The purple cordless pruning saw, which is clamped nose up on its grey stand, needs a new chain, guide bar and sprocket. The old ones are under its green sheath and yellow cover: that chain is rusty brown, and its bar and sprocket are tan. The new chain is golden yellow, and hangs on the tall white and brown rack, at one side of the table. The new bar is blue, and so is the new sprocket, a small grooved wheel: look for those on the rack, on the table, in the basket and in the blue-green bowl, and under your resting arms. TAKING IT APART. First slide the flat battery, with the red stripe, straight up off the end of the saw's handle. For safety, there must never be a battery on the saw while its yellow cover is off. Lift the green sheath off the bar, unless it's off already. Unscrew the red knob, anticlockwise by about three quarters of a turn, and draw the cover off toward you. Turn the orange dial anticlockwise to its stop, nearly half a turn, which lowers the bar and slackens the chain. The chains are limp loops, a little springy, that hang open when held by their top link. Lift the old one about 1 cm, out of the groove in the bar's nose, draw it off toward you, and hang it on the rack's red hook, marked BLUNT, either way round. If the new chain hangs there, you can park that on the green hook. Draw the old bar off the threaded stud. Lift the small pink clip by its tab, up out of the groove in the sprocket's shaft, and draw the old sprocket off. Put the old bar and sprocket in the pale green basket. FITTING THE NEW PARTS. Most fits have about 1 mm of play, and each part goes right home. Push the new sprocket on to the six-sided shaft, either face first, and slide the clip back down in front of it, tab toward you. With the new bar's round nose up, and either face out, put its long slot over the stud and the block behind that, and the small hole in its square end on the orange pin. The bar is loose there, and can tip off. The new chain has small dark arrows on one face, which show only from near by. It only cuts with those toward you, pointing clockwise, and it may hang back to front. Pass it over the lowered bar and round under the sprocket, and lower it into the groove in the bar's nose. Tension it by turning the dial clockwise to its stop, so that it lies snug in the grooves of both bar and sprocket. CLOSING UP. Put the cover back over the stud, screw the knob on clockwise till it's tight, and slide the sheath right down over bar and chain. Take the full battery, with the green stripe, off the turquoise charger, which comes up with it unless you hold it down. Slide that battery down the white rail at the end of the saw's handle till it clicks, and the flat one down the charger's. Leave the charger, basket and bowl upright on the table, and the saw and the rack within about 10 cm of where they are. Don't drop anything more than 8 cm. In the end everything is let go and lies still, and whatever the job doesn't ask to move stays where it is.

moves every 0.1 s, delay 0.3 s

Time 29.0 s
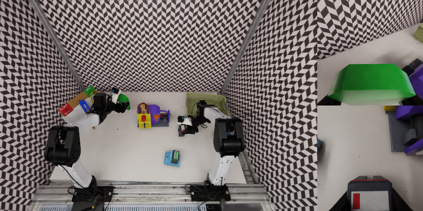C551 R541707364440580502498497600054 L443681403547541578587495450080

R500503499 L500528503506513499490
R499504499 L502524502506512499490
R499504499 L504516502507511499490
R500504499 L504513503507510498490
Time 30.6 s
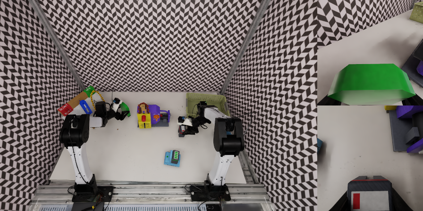C551 R541709363439579500499499600054 L440706408562536570575499434080

L502505496499503499490
L502505496499503499490
L502504496
L502504497
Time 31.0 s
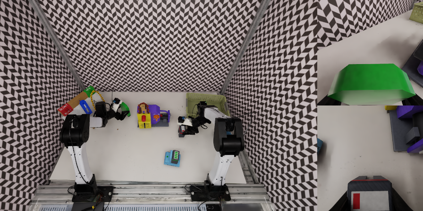C551 R541709363439579500499499600054 L440706408562535570575499434080

L502504497
L502504497
L502504498
L501504498
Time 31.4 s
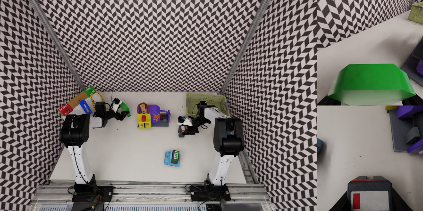C551 R541709363439579500499499600054 L440706408564534569574499432080

L501504498
L500504498
L501504498
L500504498
L500504498
L500504499
L500503499
L500503499
L500503499
L500503499
L500503499
L499503499
L499503499
L500503499
R499500500 L500502499
R499499500500500499490 L500500499
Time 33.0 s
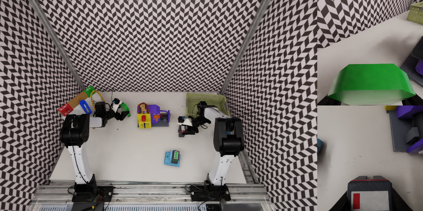C551 R541708363439579500499499600054 L440706408564534569573499432080

R499499500500501499521 L499500499499499500514
R500499500500501499521 L500499499500499500514
R501500500500501499515 L500498499500499500511
L499489504505499500500
L498483507507499500500
L498482507508499500500
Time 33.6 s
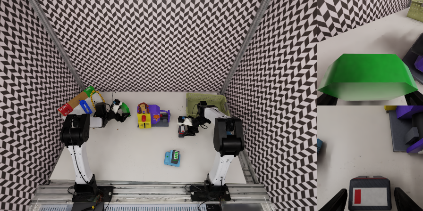C551 R541708363439579500499499600073 L440710406565538566573494432092

R506491500 L492477500508499500500
R512483500 L486473493508500501500
R516476500 L487468477511500507500
R519471499 L490460466516500513500
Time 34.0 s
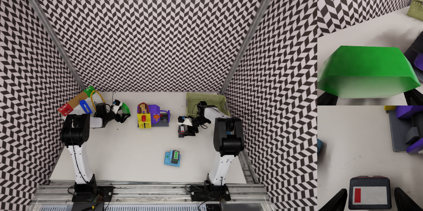C551 R541708363439579500500499600074 L440711405565539566573493432092

R514478496 L506459453525499525500
R507486493 L517462450531497535500
R502494492 L528467452536495542460
R502496494 L531466459539493545460
